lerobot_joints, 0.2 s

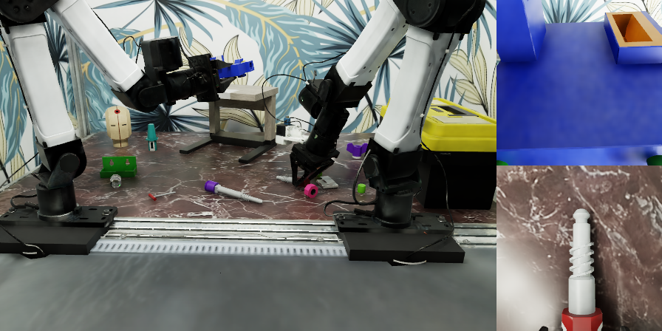R joints 28 76 28 -19 -8 -18, 219 -165 22, 27 31 -91, 73 -68 -2, 41. L joints -49 82 28 62 -11 -96, 294 10 260, 77 -63 12, 0 19 98, 26. Camera -658 -73 354, 95 4 -32, 4 -100 0
{"right_j1.pos": 27.6, "right_j2.pos": 75.6, "right_j3.pos": 27.8, "right_j4.pos": -19.2, "right_j5.pos": -8.1, "right_j6.pos": -18.5, "right_grip.pos": 43, "left_j1.pos": -49.2, "left_j2.pos": 81.8, "left_j3.pos": 28.1, "left_j4.pos": 61.9, "left_j5.pos": -10.6, "left_j6.pos": -96.4, "left_grip.pos": 27}

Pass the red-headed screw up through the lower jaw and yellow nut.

{"right_j1.pos": 28.6, "right_j2.pos": 77.5, "right_j3.pos": 27.5, "right_j4.pos": -16.8, "right_j5.pos": -7.1, "right_j6.pos": -17.3, "right_grip.pos": 44, "left_j1.pos": -49.2, "left_j2.pos": 81.8, "left_j3.pos": 28.1, "left_j4.pos": 61.9, "left_j5.pos": -10.6, "left_j6.pos": -96.4, "left_grip.pos": 0}
